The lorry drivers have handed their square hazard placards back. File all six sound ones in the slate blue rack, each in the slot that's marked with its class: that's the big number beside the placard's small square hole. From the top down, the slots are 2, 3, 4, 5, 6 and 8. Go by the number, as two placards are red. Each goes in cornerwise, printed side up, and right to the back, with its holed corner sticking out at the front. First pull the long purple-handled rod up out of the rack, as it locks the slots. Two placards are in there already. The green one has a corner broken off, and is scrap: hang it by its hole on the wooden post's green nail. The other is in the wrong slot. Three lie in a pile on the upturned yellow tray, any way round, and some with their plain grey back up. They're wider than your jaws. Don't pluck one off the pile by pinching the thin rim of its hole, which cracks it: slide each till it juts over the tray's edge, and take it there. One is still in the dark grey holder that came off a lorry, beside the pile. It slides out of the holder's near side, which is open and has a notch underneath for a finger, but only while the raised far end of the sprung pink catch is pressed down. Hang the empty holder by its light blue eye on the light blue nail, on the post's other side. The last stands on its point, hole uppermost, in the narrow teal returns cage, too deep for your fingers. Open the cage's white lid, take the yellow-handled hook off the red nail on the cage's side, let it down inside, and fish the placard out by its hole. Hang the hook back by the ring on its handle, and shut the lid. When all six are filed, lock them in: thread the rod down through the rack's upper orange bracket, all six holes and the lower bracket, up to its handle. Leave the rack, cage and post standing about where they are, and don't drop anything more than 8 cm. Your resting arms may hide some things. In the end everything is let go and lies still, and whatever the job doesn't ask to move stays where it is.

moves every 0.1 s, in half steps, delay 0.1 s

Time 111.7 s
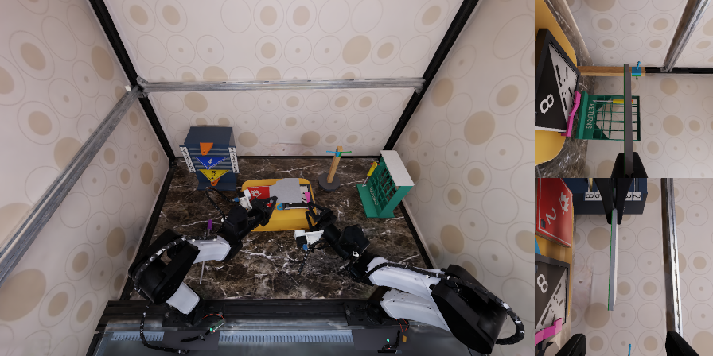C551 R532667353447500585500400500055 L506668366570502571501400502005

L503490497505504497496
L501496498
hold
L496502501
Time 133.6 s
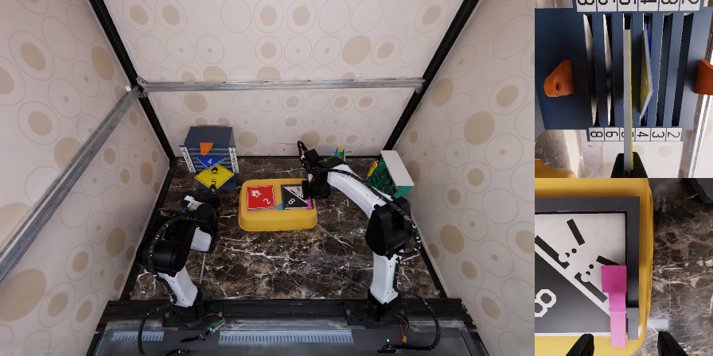C551 R542688379500597523600500502044 L441678390491501600500400501005

L500494500
hold
hold
hold
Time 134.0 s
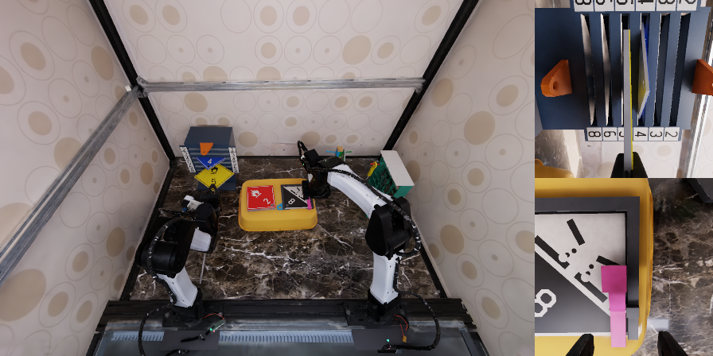C551 R542688379500597523600500502044 L441678390491500600500400500005

L499500511501506502496
L499502519501512502496
L487506538501518502496
L481510553501522502496
L478510566501522502496
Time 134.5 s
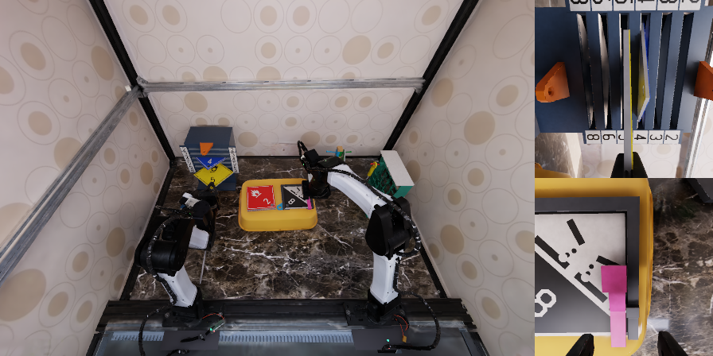C551 R542688379500597523600500502044 L438677394496500600500400500005

L482512567499522502496
L493510566498518501496
L498510569498512501496
L503512559498508501496
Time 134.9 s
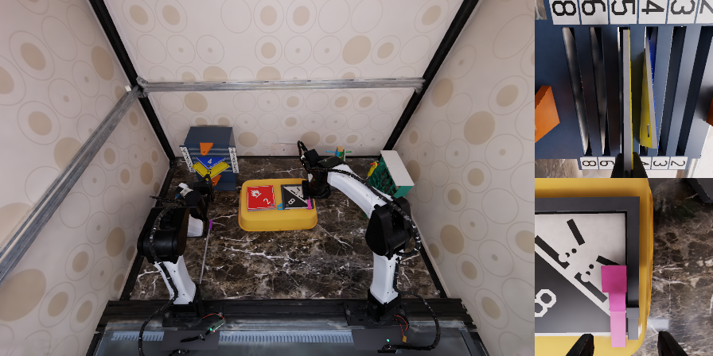C551 R542688379500597523600500502044 L434677406503500600500400500005

L504512553
L502510539
L502510531502502499496
L501510518
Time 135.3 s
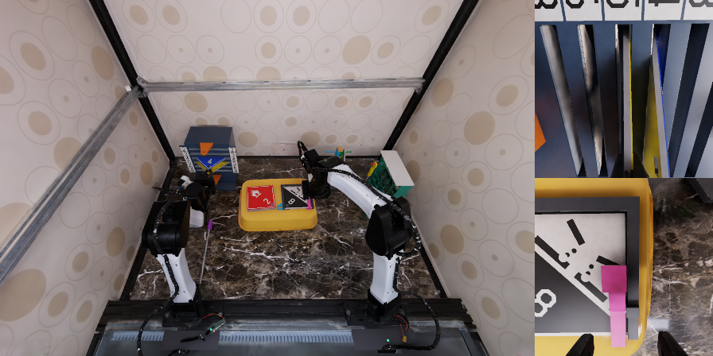C551 R542688379500597524600500502044 L435677413505501600500400501005

L501510510
L502510506
L502510506
L502510506
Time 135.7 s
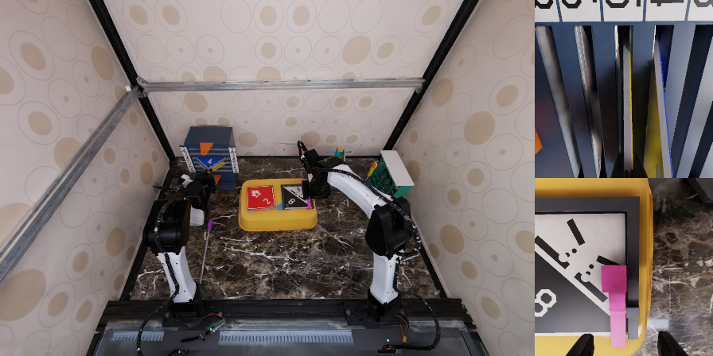C551 R542688379500597524600500502044 L434677413505500600500400500005

L503510503
L504506501
L504506501
L504506501
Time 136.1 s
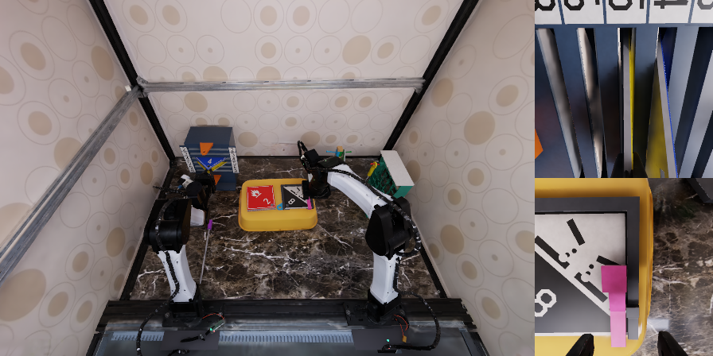C551 R542688379500597524600500502044 L434678414505499600500400499005

L504506501
L504506501
L502506501
L502506501
L504506501
L504506501
L504506501
R498520507502500501500 L504506501
R495538514503500503500 L504506501
R496550509 L502506501
R496550507501500502500 L502506501
R494534508 L504506501
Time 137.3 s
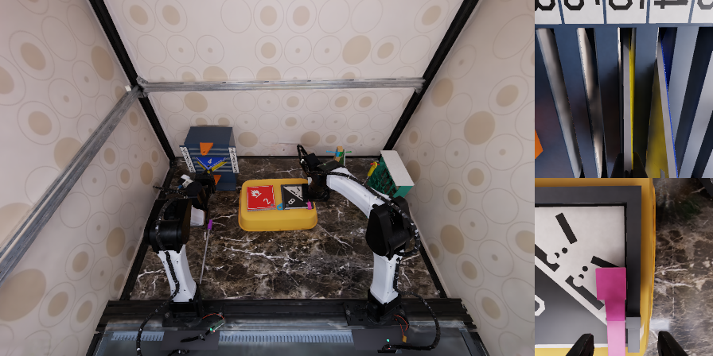C551 R542694378500597523600499502044 L434678414505499600500400499005

R492516510 L504506501
R492510510 L504506501
R496510507 L502506501
R495512505 L504506501
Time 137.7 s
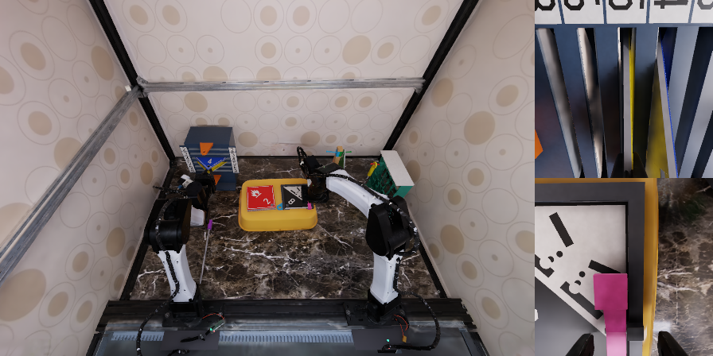C551 R542695379499597524600500502044 L434678414505499600500400499005

R497512503 L504506501
R497512503 L504506501
R498512501 L502506501
R498512501 L502506501
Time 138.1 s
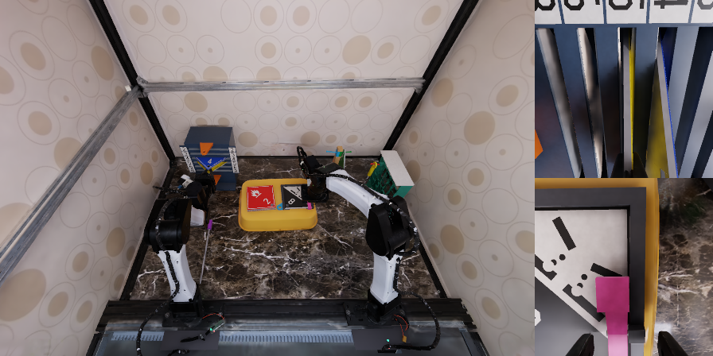C551 R542694380499597525600501502044 L434678414505499600500400499005

R498512499 L502506501
R498512499 L504504501
R499508498 L502506501
L504506501
